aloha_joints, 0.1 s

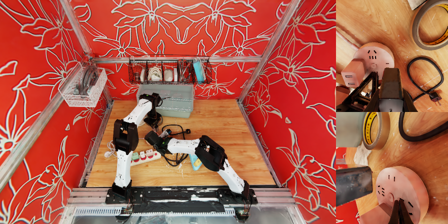R joints 62 133 95 -12 27 99, 338 164 41, 67 29 -68, -46 -56 -69, 0. L joints -19 123 113 -79 2 -68, 395 163 116, -1 -4 -100, 76 -65 2, 28. Camera -128 63 883, 64 1 -77, 0 -100 -1
[-0.329, 2.148, 1.972, -1.380, 0.035, -1.187, 0.30, 1.090, 2.316, 1.651, -0.205, 0.476, 1.721, 0.00]

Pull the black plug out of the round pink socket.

[-0.330, 2.129, 2.009, -1.453, 0.039, -1.171, 0.15, 1.090, 2.323, 1.639, -0.242, 0.461, 1.719, 0.00]
